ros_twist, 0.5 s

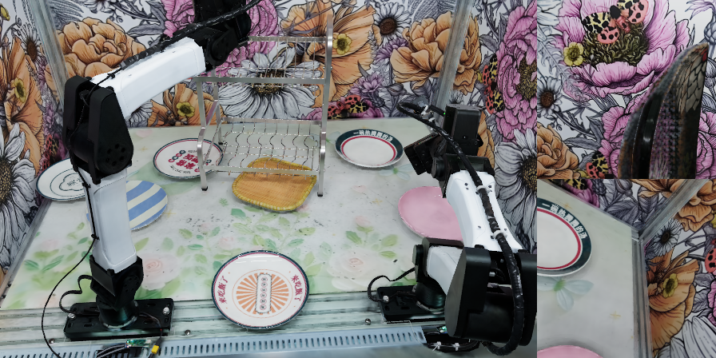R 257 -364 232, 92 -21 -33, 0 -84 54, 93. L 424 108 525, 95 28 17, 27 -96 5, 9. Camera -556 42 763, 79 -4 -61, -6 -100 -1

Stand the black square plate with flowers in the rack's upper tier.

right_twist: {linear: {x: 0.000, y: 0.000, z: 0.000}, angular: {x: 0.00, y: 0.00, z: 0.00}}
right_gripper: {position: 0.093}
left_twist: {linear: {x: 0.001, y: -0.001, z: -0.008}, angular: {x: 0.01, y: 0.00, z: 0.00}}
left_gripper: {position: 0.000}
